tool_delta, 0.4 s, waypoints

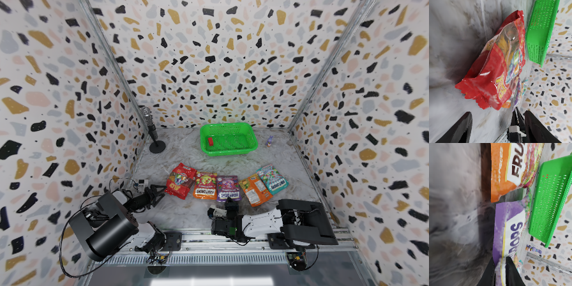R 91 758 234, -4 50 87, -3 -87 49, 9. L -257 721 265, 65 47 59, 34 -88 33, 59. Camera 791, 1 77 64, 100 -2 0

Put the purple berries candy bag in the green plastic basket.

R500512496497499500491 L500500500500500500501
